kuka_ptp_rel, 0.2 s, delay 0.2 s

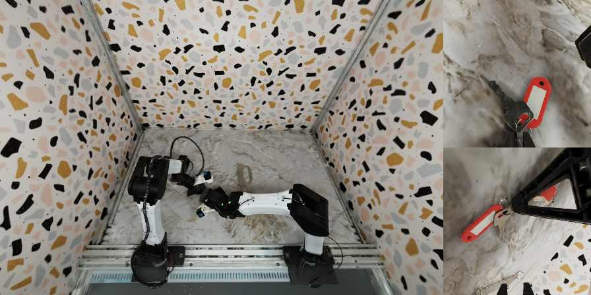R joints 69 110 70 -20 36 -67, 246 74 75, 69 17 -70, 53 54 65, 13. L joints -10 114 60 -41 49 78, 279 130 18, -18 -74 -65, -97 2 24, 8. Camera -144 77 874, 64 -3 -76, -1 -100 3

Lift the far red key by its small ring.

R: GRIP(12.7)
L: PTP_REL {A1 -0.03, A2 2.67, A3 3.72, A4 -5.12, A5 -0.43, A6 -2.09}
L: GRIP(6.6)
